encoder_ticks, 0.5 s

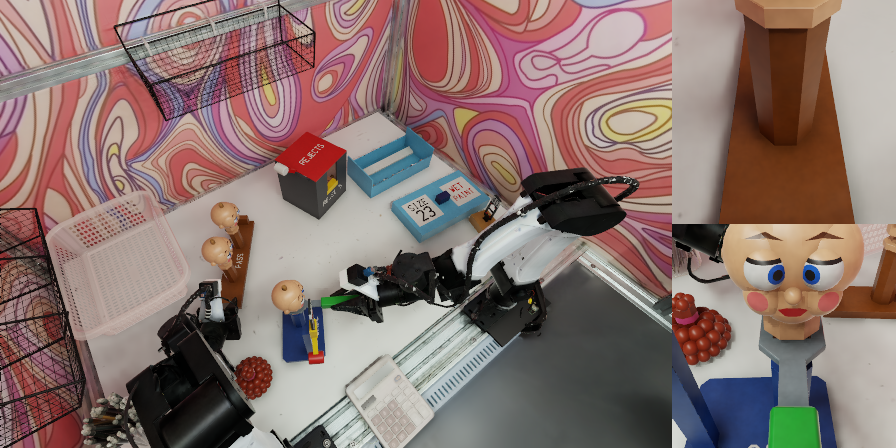R joints 66 87 26 42 6 3, 190 54 117, 50 80 -32, 85 -53 -1, 20. L joints 6 102 26 40 37 23, 373 248 31, 72 -51 -46, -57 -82 1, 36. Camera -49 218 805, 48 -33 -81, -59 -81 -1
2794,3039,2341,2527,2121,2082,20,2114,3208,2344,2507,2465,2307,36

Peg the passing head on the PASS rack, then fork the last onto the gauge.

2795,3052,2342,2509,2122,2082,56,2114,3208,2344,2507,2465,2307,0
